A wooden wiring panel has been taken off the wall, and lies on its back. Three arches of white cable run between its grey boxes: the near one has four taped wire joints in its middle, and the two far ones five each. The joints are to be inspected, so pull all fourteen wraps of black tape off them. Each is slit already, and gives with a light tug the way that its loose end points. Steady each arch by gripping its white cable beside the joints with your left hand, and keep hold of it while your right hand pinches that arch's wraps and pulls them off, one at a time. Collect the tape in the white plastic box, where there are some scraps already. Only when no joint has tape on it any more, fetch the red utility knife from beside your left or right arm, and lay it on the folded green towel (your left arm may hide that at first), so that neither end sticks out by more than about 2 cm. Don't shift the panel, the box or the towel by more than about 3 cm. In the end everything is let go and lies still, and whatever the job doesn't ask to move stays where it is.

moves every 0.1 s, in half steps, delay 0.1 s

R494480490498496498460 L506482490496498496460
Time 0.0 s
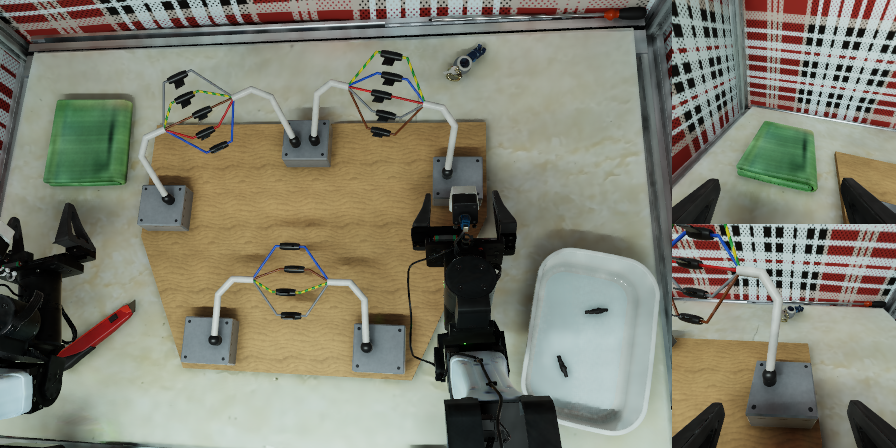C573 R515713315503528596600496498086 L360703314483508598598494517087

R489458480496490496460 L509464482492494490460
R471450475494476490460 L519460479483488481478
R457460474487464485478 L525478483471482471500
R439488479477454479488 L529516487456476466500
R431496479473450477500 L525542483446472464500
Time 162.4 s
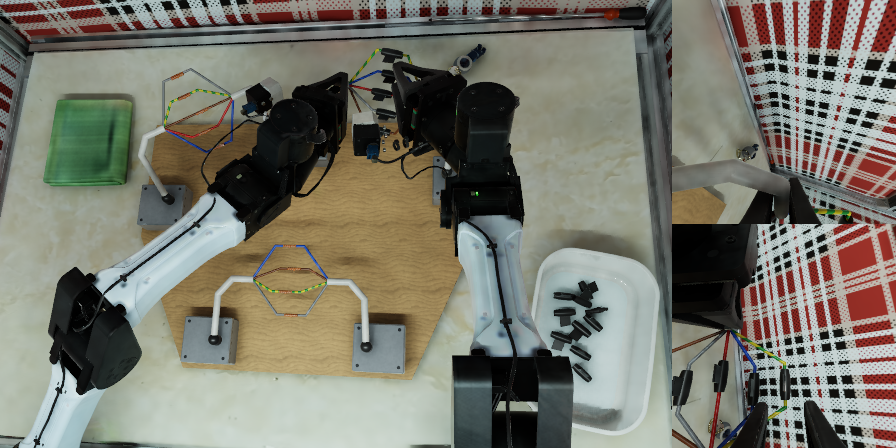C573 R496683348448527581513409539024 L476701360536535586512406533010

R504502500
R502502500
R498510510
R495518520
R491524530
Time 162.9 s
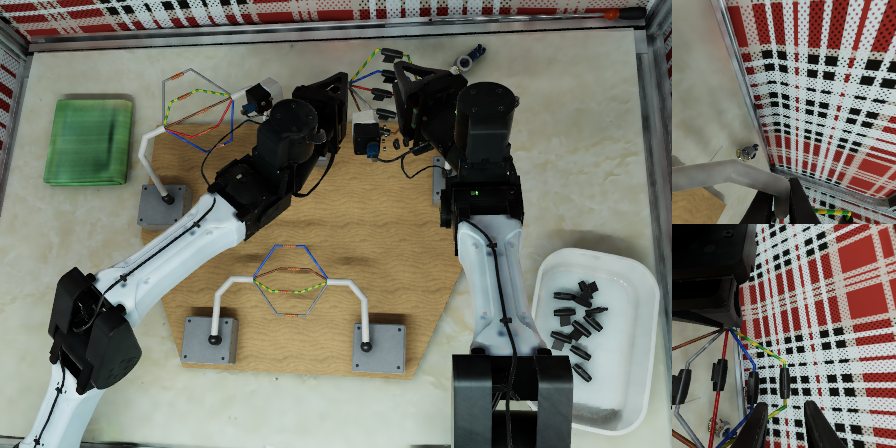C573 R496684349449527581514409539024 L476701360536535586512406533010

R490524535
R492514532
R494506532
R493500528
R493500528
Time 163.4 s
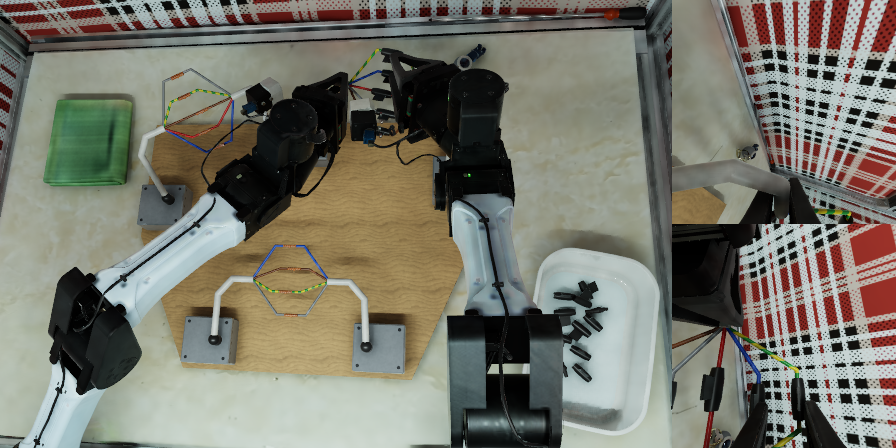C573 R494688355449528581513409540024 L476701360536535586512406533010

R495500526
R497500528
R499500518
R500502510
R504510502
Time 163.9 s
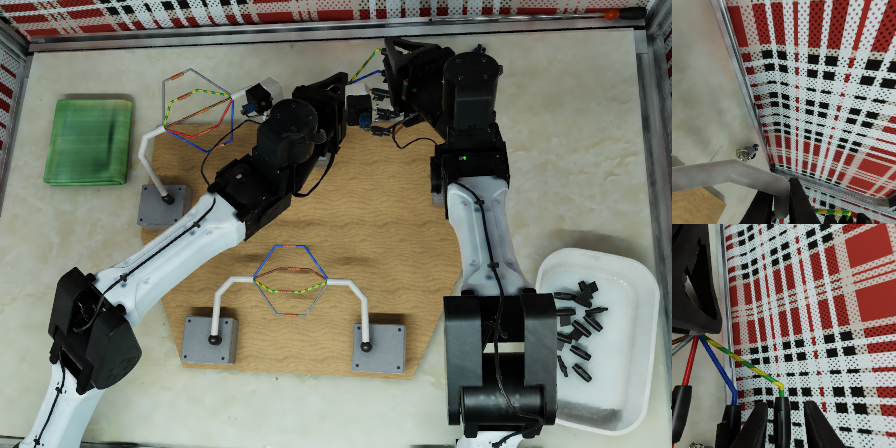C573 R493687360448526581513408538024 L476701360536535586512406533010

R504510502
R504510502
R504510502
R504510502
R504510500
R504510500498500498475
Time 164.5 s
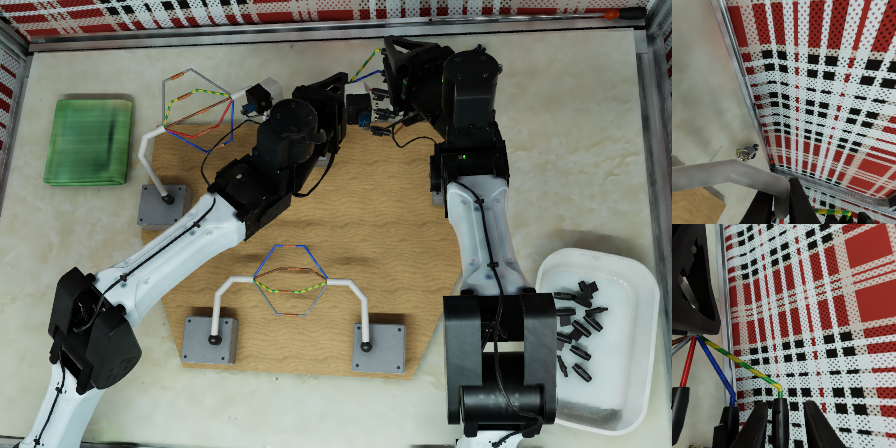C573 R493687361448526581513409538024 L476701360536535586512406533010

R502510500498500498475
R502502502500500498491
R502502502500500498491
R502502502500500498491
R502500496504486504491
R500496490506470510491
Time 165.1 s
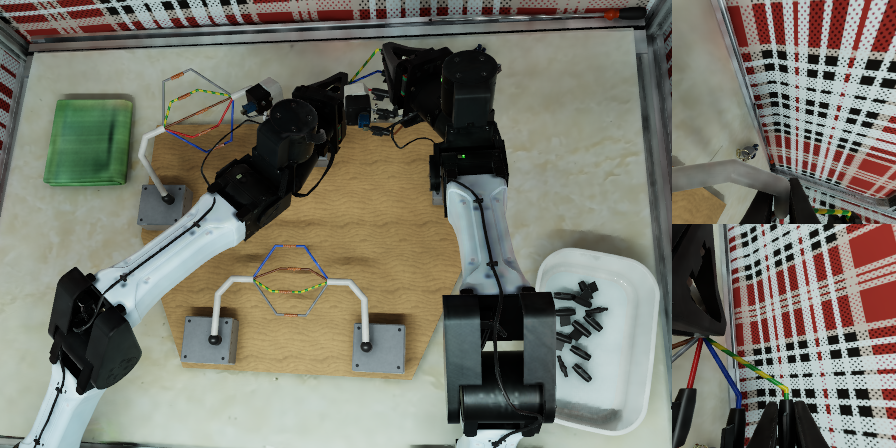C573 R492688360447527580513409540010 L476701360536535586512406533010

R499496486507456516491
R499494484509450520491
R499494480511450520491
R501492478511452518491
R505492478507470512491
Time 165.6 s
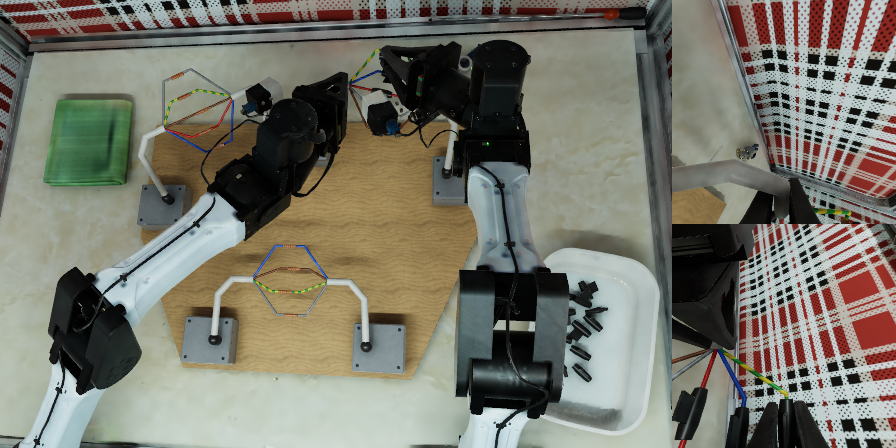C573 R491687358425517563513409540010 L476701360537535586512406533010

R509494480502488506491
R511494479
R511494475498504500491
R511492471
R511488471498506500491
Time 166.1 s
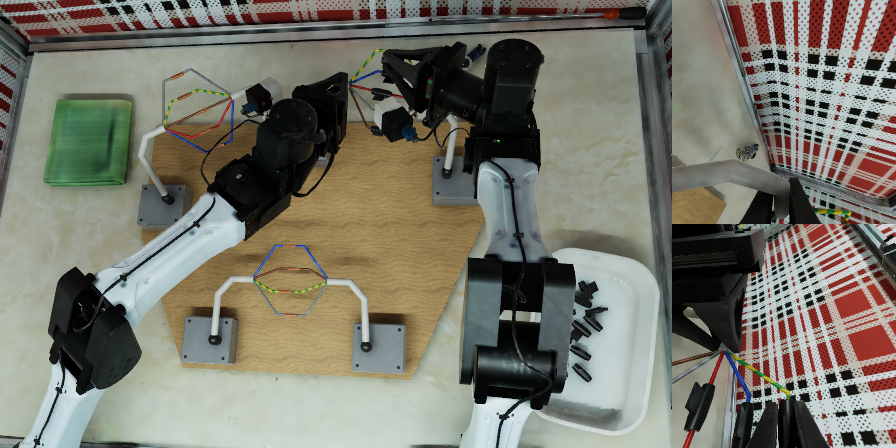C573 R492687356420514558512409539010 L476701360537535586512406533010

R507482478
R503478480
R503474482
R501474482
R501474482
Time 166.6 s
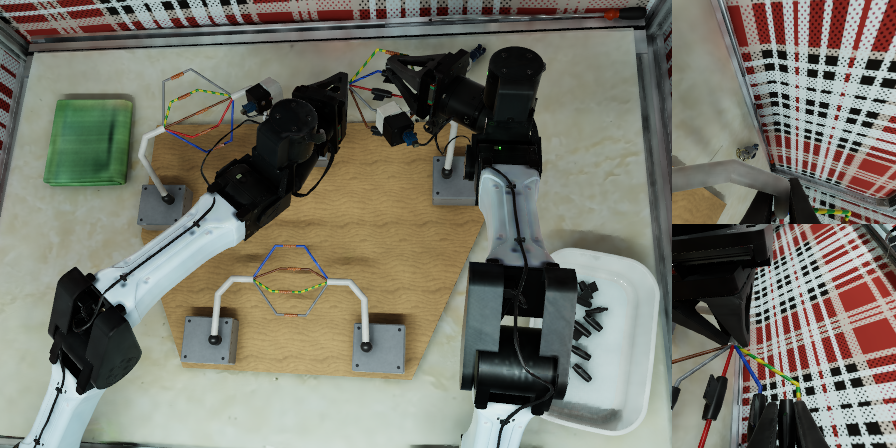C573 R493689355422516560513409540010 L476701360537535586512406533010

R501474486
R498480490
R498490494
R496500494
R496504496
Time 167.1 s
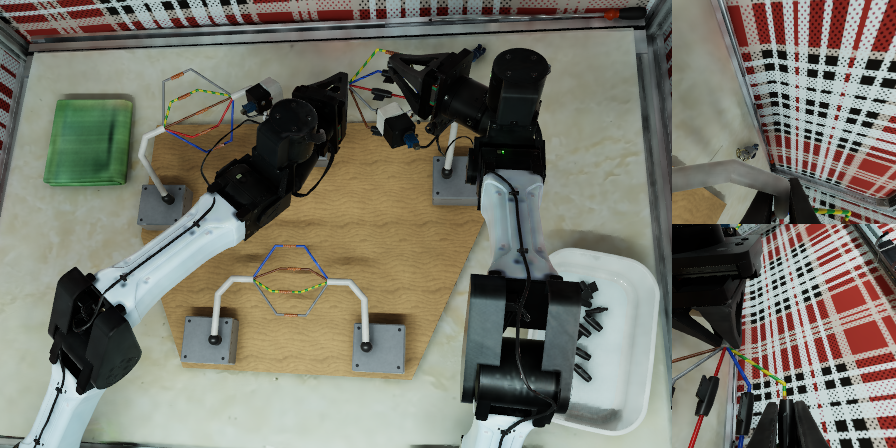C573 R494685354422514561513409538010 L476701360537535586512406533010

R496502496
hold
hold
hold
hold
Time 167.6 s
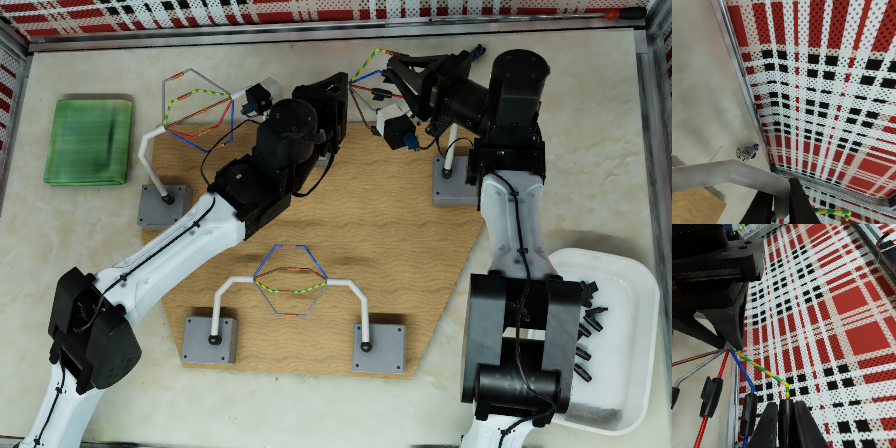C573 R494685353422514560513409539010 L476701360537535586512406533010

R509498480498502498491
R520494459494504496491
R537500440488512493491
R553504433485520489491
R557520433481524487491
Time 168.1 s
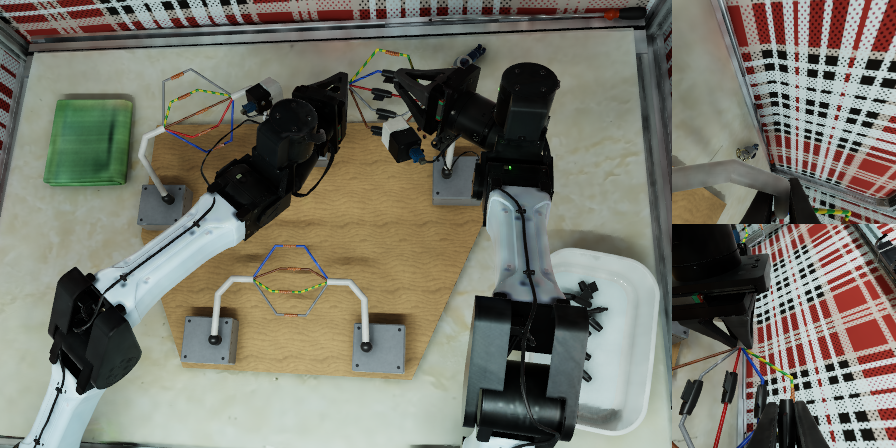C573 R497684346423517562514410542010 L476701360537535586512406533010

R561536439477526485491
R563548443473526485491
R565552443471528485491
R565554441471528485491
R565554437471526485491
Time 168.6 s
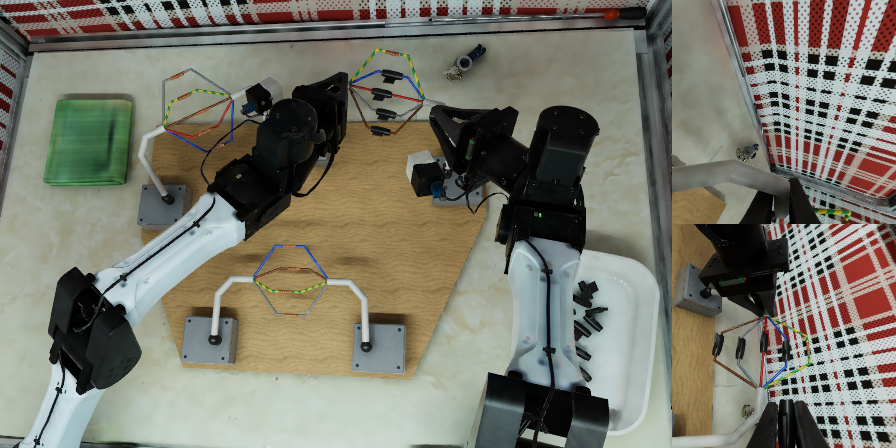C573 R509686333435529570516415550010 L476701360537535586512406533010

R565554437471526485491
R565556437471526485491
R563556435469524485491
R561556433469524485491
R563556431469524485491
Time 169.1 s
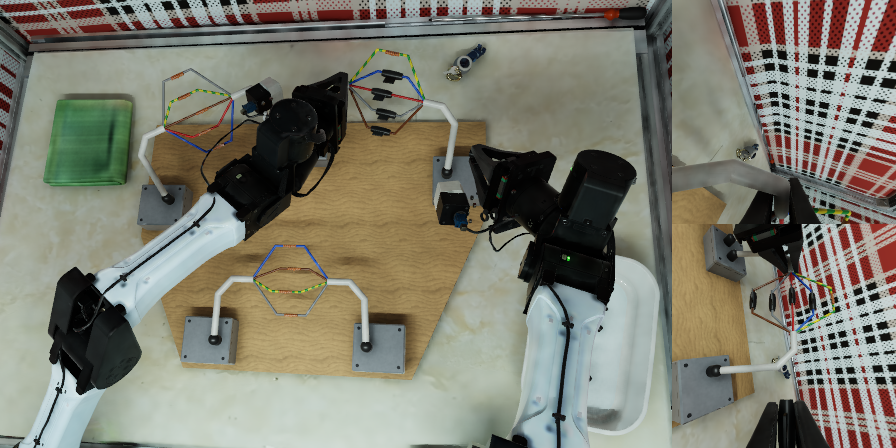C573 R521692321450543575519421558010 L476701360537535586512406533010

R561558429469522485491
R561558429469522485491
R559560427469522487491
R559560425467522488491
R557558425467520488491
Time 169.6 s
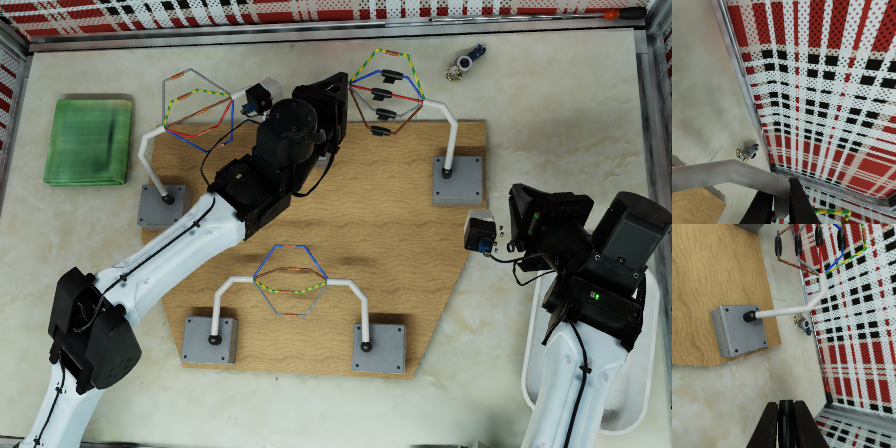C573 R534698308467556576524428565010 L476701360537535586512406533010

R557558427467520488491
R552562423467520490491
R550564424468518492491
R546568424468516492491
R543572426468514494491
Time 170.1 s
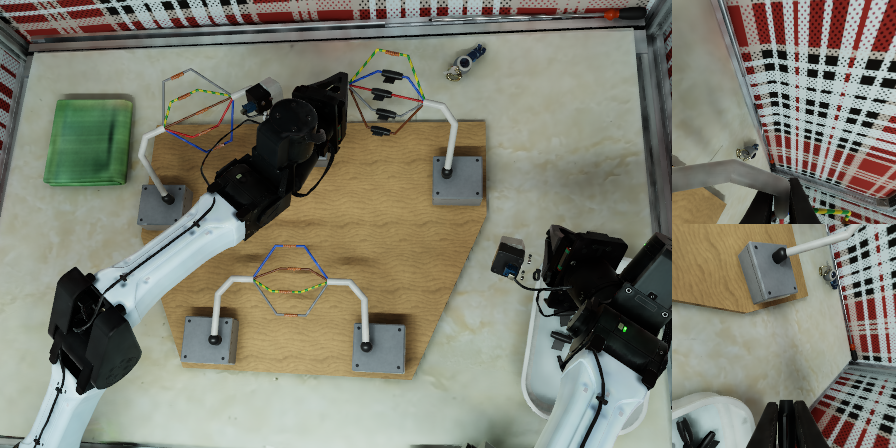C573 R546706296482569570531436570010 L476701360537535586512406533010

R537574428468514496491
R525582433468510500491
R517592439468506504491
R508592448470502505491
R502584456474500507491
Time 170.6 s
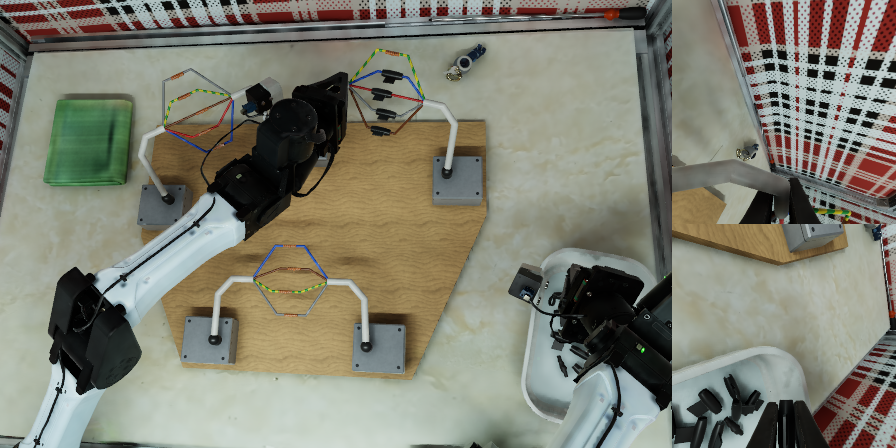C573 R553718285490579561538447576010 L476701360537535586512406533010

R500568466480498505491
R501556474482498505491
R499552476484498505491
R497542480486498503516
R497534482490496502516
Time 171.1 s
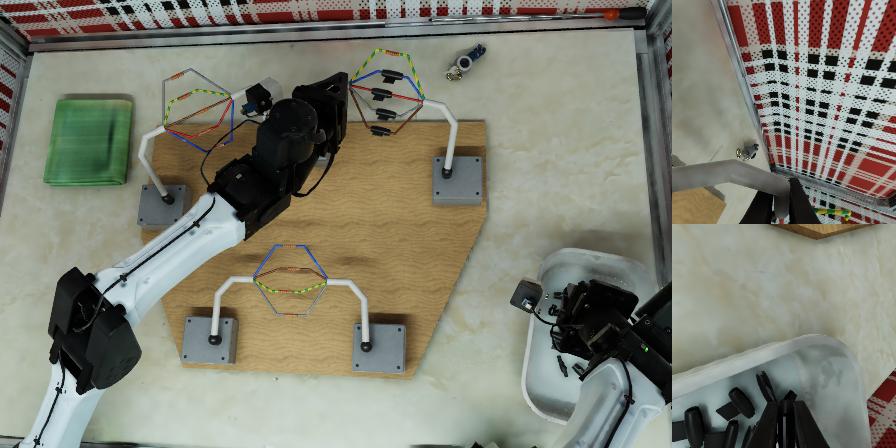C573 R553727280488583554541455579011 L476701360537535586512406533010

R497526486490496502513
R495522488492496502500
R491498488492496502500
R487474489494496500500
R482436507502490494500
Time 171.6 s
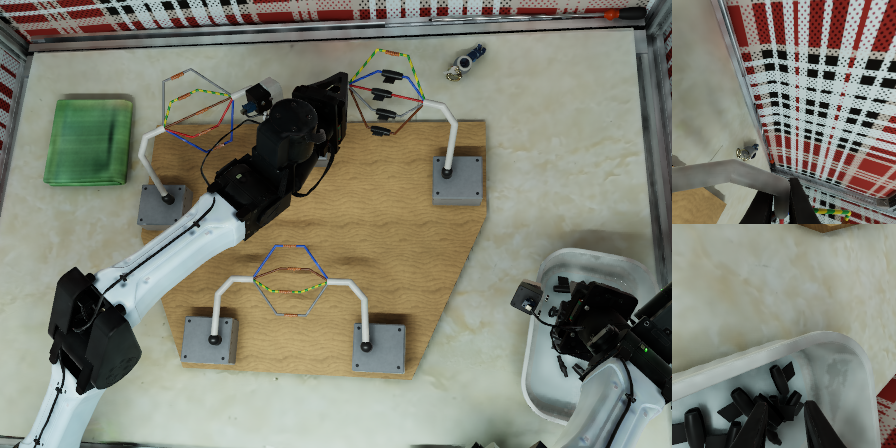C573 R553728280488584554541455579024 L476701360537535586512406533010

R481402529509486488500
R462396552516482491500
R441412561516480499500
R429442557512482509500
R429458555511484514500
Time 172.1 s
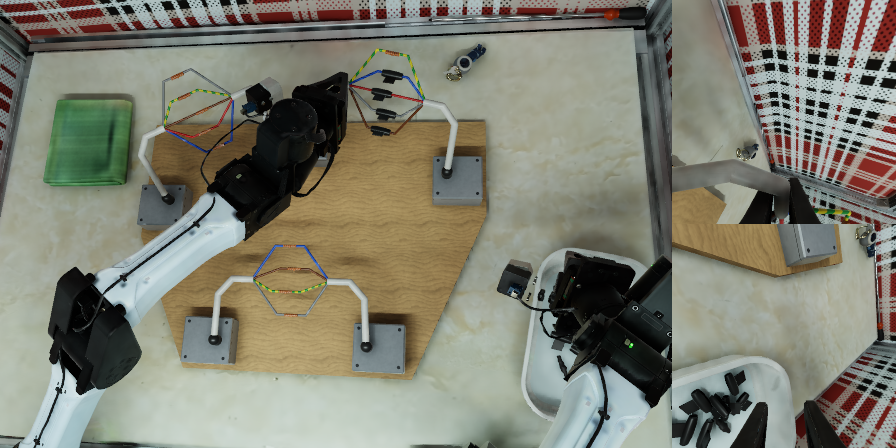C573 R548710289490577562528442576024 L476701360537535586512406533010

R437460555513488513500
R439456561517488511500
R441452565519488511500
R443452567520488509500
R443452569520488509500
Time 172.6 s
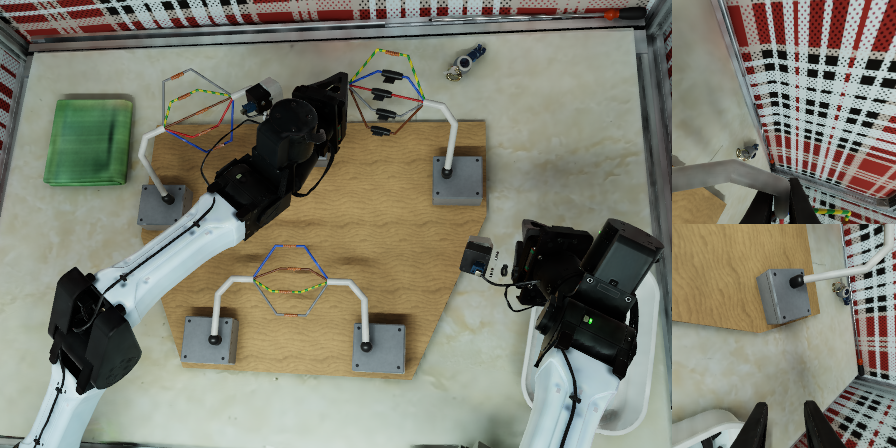C573 R534704299478571567524438574024 L476701360537535586512406533010

R441456571520486509500
R441458571520486509500
R441460573521486511500
R441460573521488511500
R441458575520488509500
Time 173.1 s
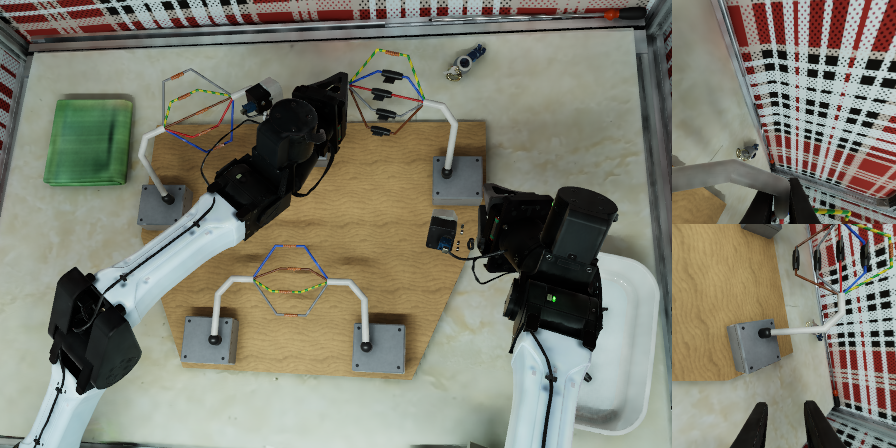C573 R522698310468561572520430568024 L476701360537535586512406533010

R441458575520486509500
R440456577522486509500
R442458577522486509500
R440460577522486509500
R440460579522486509500
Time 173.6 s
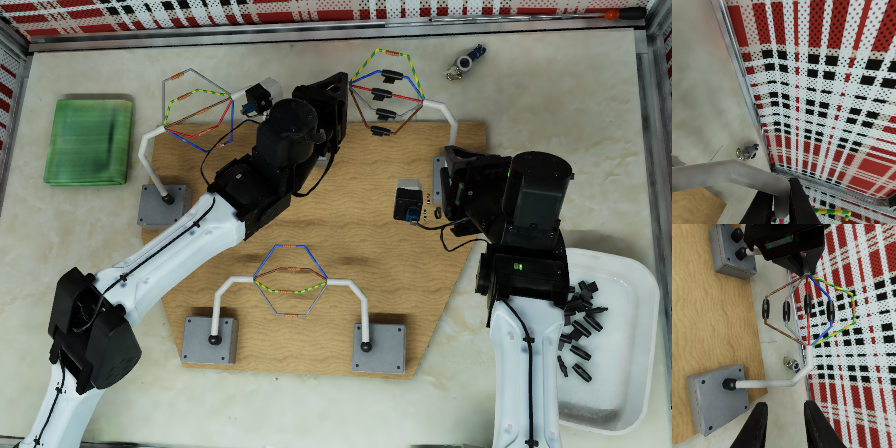C573 R510692322458551575518423562024 L476701360537535586512406533010

R442462579522486509500
R461470558518490505500
R467478556516492505500
R470482553514492505500
R467486558514490505500
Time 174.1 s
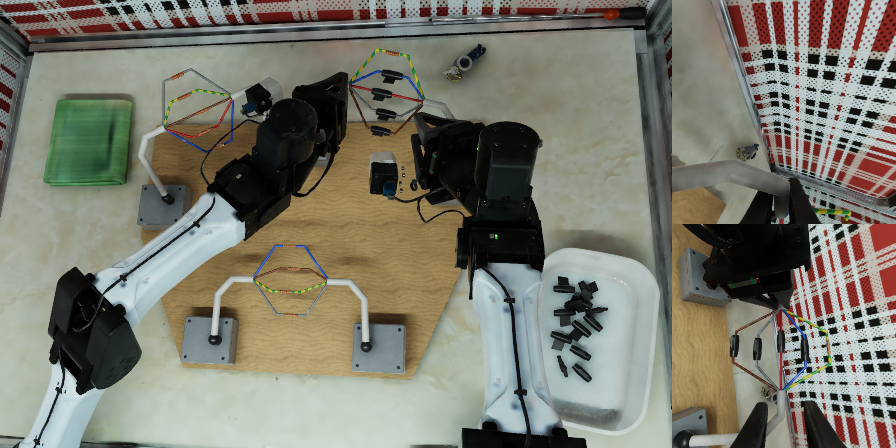C573 R501688333451541577517418555024 L476701360537535586512406533010

R474490543510492504500
R482494539508494502500
R486496537506496500500
R486500539506498500500
R488506535
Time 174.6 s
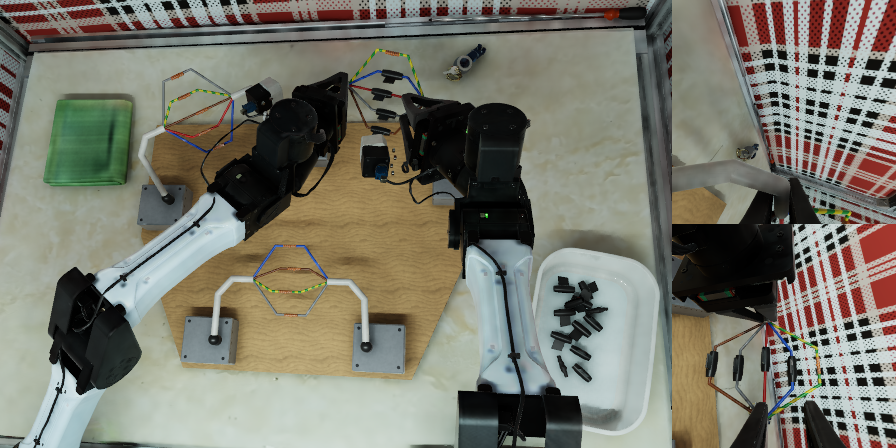C573 R498688339448537577517416551024 L476701360537535586512406533010

R490508533
R494506532
R494506534
R493504528
R495506524
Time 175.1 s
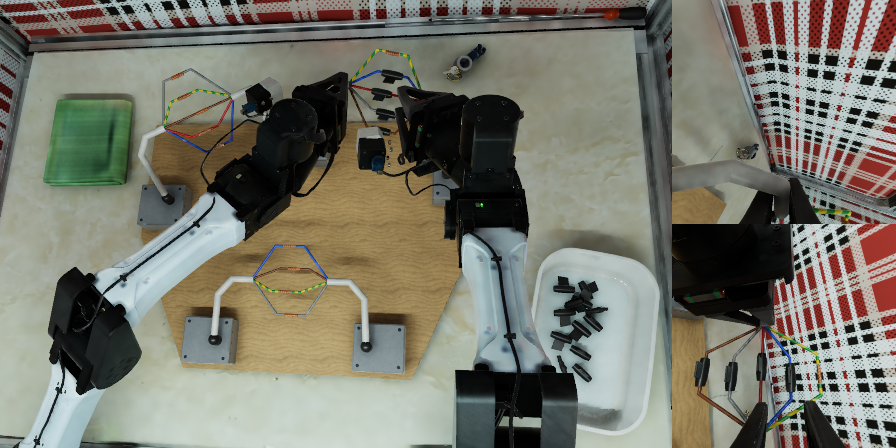C573 R496689342447536577517416551025 L476701360537535586512406533010

R497506522
R497506522
R497506520
R499504518
R499504518
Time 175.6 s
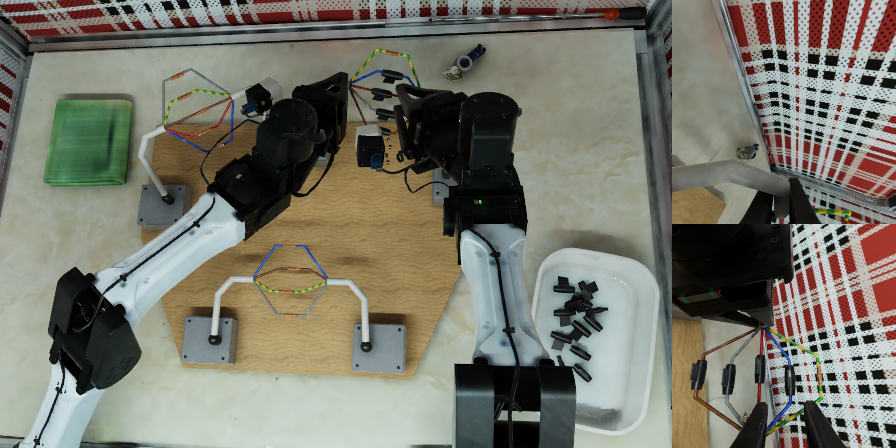C573 R496689343447536577517416551025 L476701360537535586512406533010

R499504518
R499504514
R498504508
R500500504
hold
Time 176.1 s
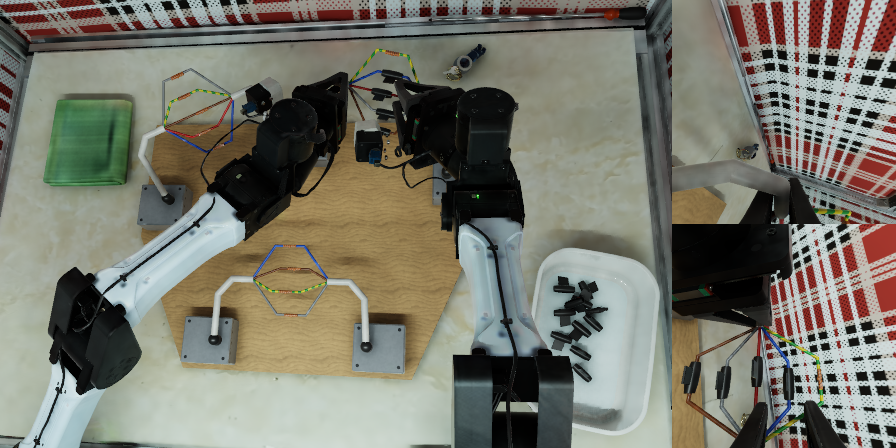C573 R496690345447536577517415551025 L476701360537535586512406533010

hold
hold
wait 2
R494510510
R491518522
R488522533
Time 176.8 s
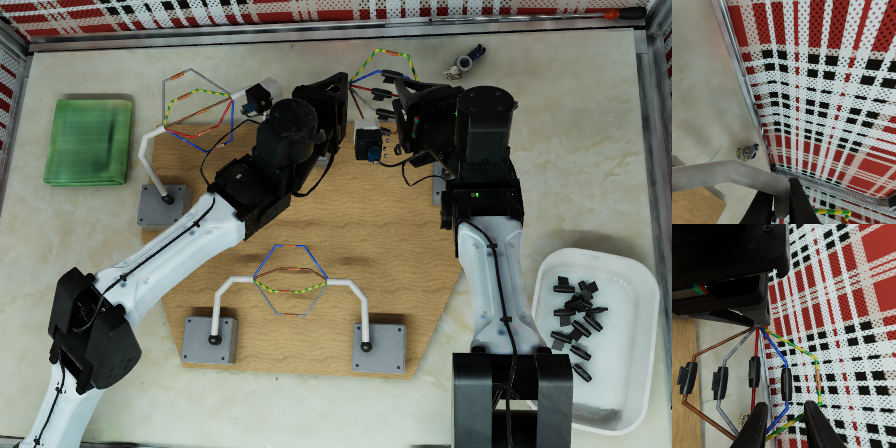C573 R495690346448536577517415550025 L476701360537535586512406533010

R490520535
R492512532
R495504528
R495502528
R495502528
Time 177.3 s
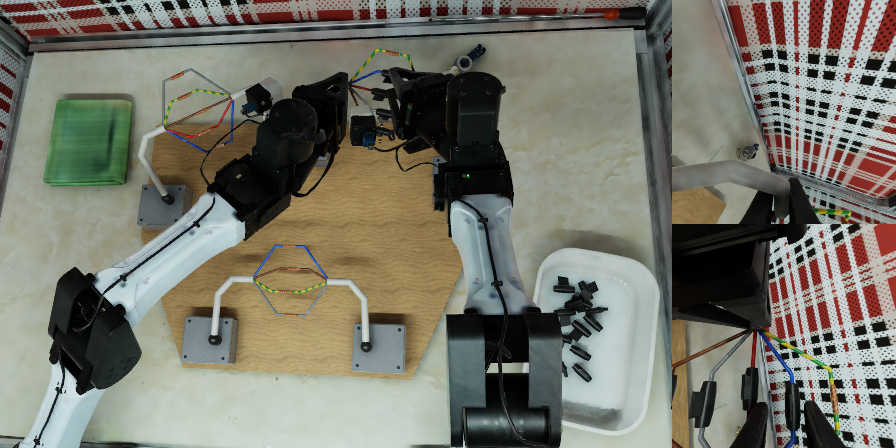C573 R494694353448536577516415551025 L476701360537535586512406533010

R497502520
R498502510
R502504502498500502475
R502504500498500502475
R504500502500500500491
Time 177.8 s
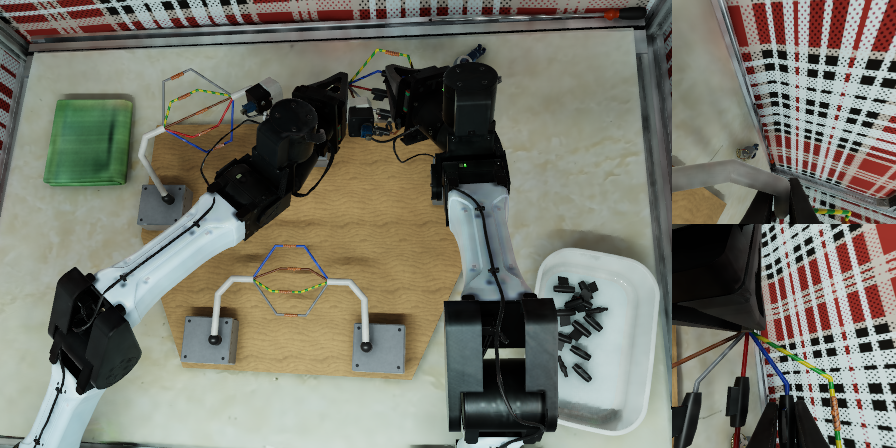C573 R493695356447536577516416551010 L476701360537535586512406533010

R504500502500500500491
R504500502500500500491
R500498498504486508491
R498494492507472516491
R495492488509458524491
R495492486511452525491
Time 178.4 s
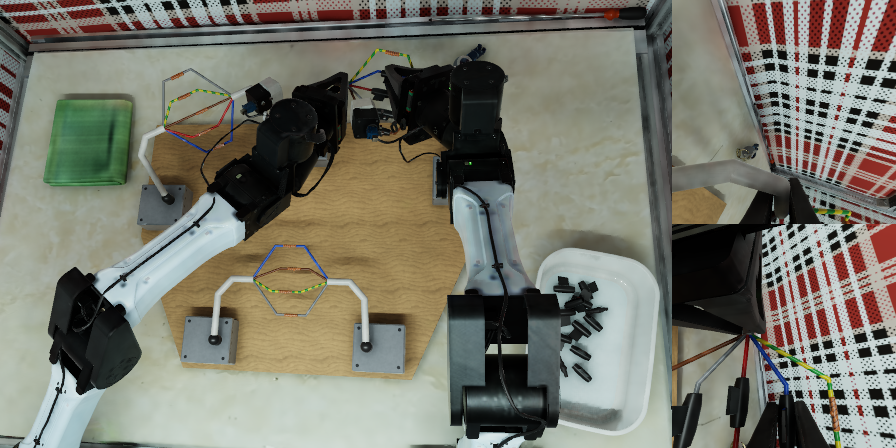C573 R492694355440532573517416551010 L476701360537535586512406533010

R497488482511452525491
R497488480511454525491
R501488478509472516491
R505490480504488508491
R509494480502500500491
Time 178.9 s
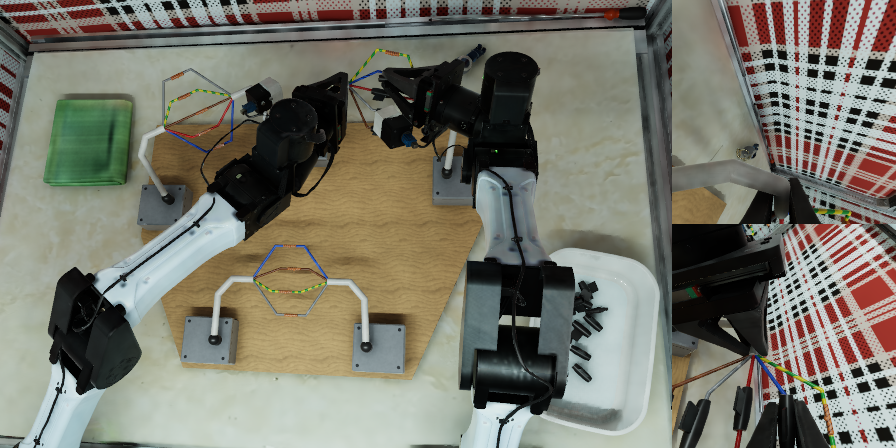C573 R491692353419517556517415551010 L476701360537535586512406533010

R511498475
R513498471496504496491
R513492473498506496491
R511492477498504496491
R507492480
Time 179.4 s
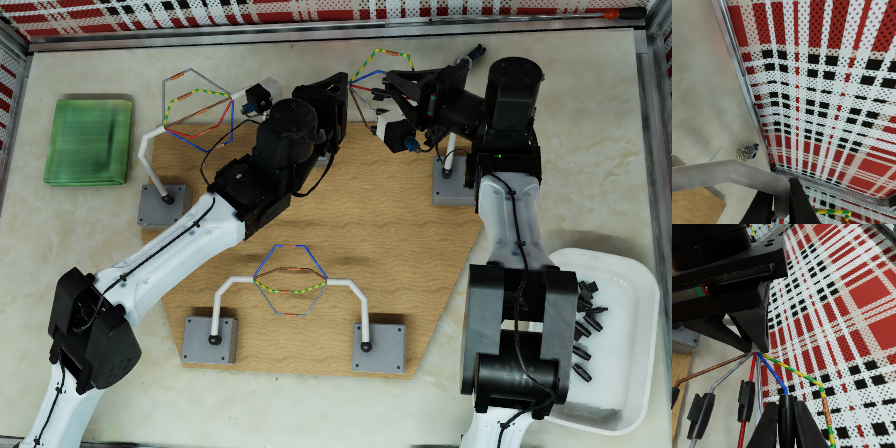C573 R493692351420517557517415550010 L476701360537535586512406533010

R505494482
R505494482
R505494484
R503494486
R502496492
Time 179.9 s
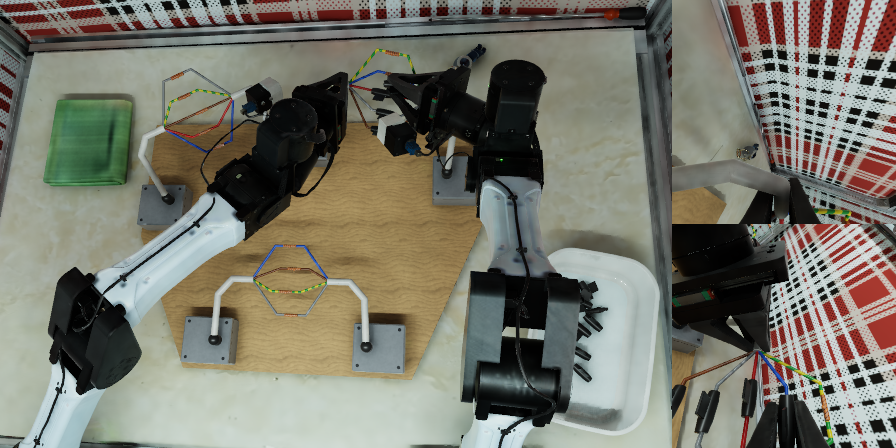C573 R493691350420518557517415550010 L476701360537535586512406533010

R500502496
R500504498
R500504500
hold
hold
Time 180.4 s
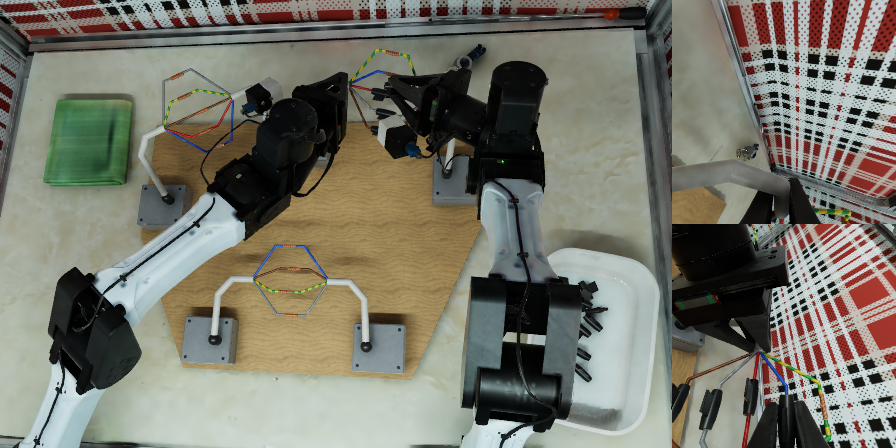C573 R493691349420519557516415551010 L476701360537535586512406533010

hold
R511496479498504500491
R520492459496506498491
R537494440492514496491
R547492436490520492491
R553502433486524491491
R555518435482526491491
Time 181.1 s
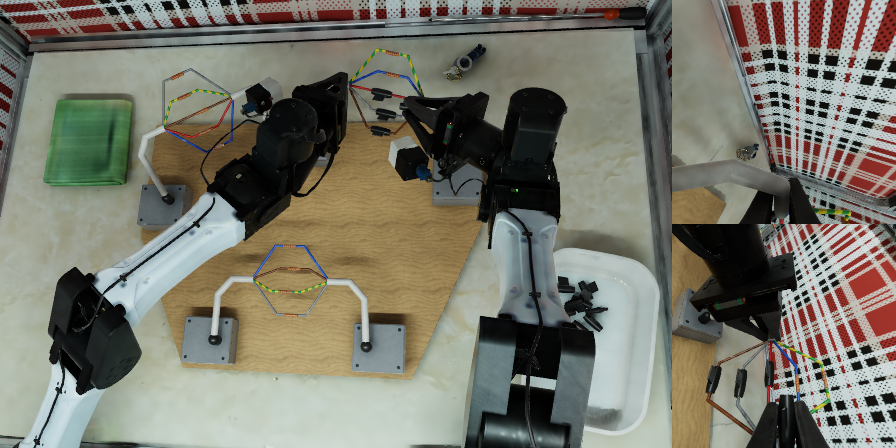C573 R499690339426523563519417553010 L476701360537535586512406533010

R555528437478526491491
R555536437478526491491
R557536437478524491491
R557536437478524491491
R557536437478524491491
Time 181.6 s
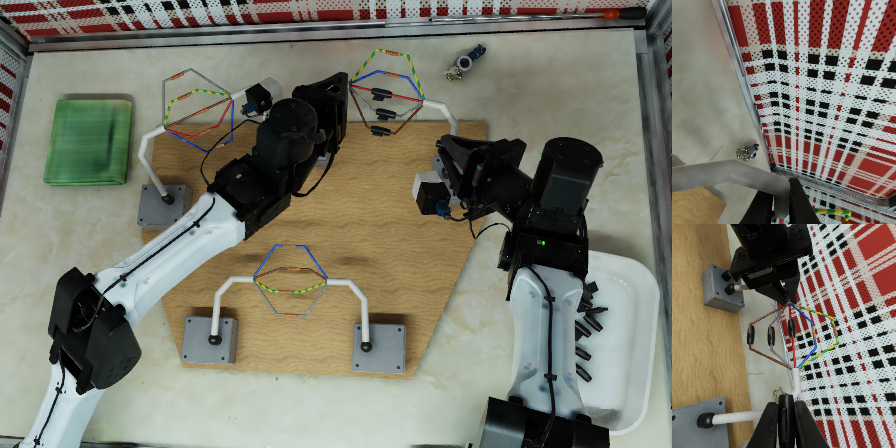C573 R511693325439535572524422558010 L476701360537535586512406533010

R555538435476524491491
R555540433476524493491
R555540433476524493491
R555542431476522493491
R553542431476522493491
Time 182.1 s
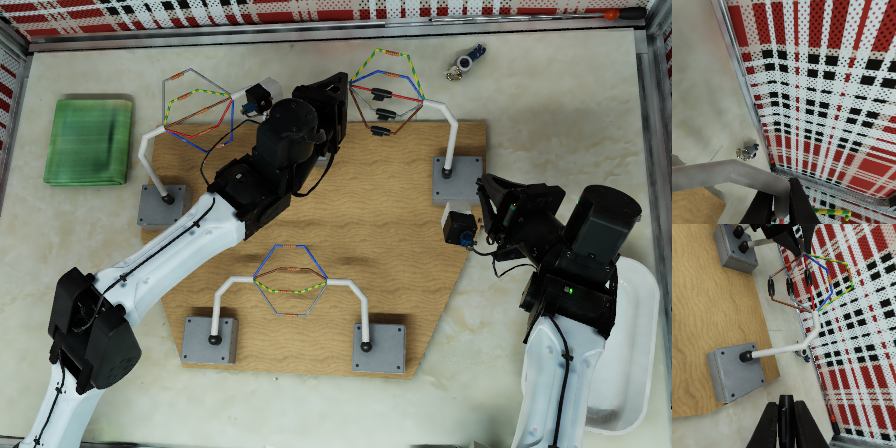C573 R524697312455547576531428562010 L476701360537535586512406533010

R553542431476522493491
R551544430476522493491
R551544430476522495491
R549544430476520495491
R547544430476520495491
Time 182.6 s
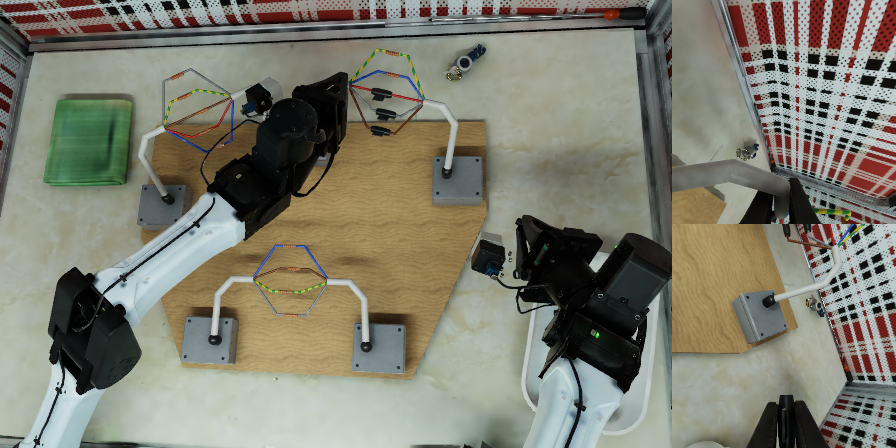C573 R536703299472558576538434564010 L476701360537535586512406533010

R545546430476518495491
R543548428476518497491
R539554428474518499491
R533558428474516501491
R529560431474514501491
